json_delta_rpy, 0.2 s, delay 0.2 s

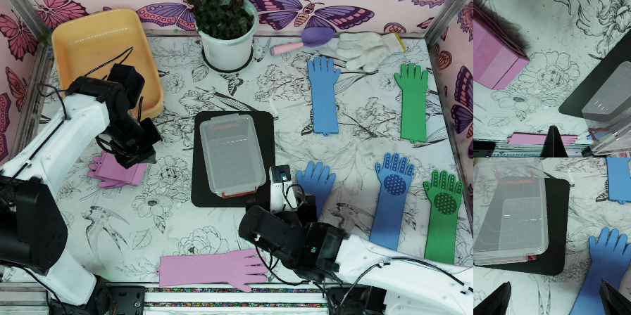R 211 -83 117, 71 9 -70, 13 -99 1, 91. L 308 193 105, -9 -25 -96, 52 -84 17, 0. Camera 5 5 864, 38 0 -93, 0 -100 1

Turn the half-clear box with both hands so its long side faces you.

{"right": {"position": {"x": -0.2, "y": 19.9, "z": -7.9}, "rotation": {"roll": -0.2, "pitch": 1.8, "yaw": 1.3}}, "left": {"position": {"x": 6.3, "y": -12.1, "z": 2.0}, "rotation": {"roll": 0.1, "pitch": -2.4, "yaw": -4.7}}}
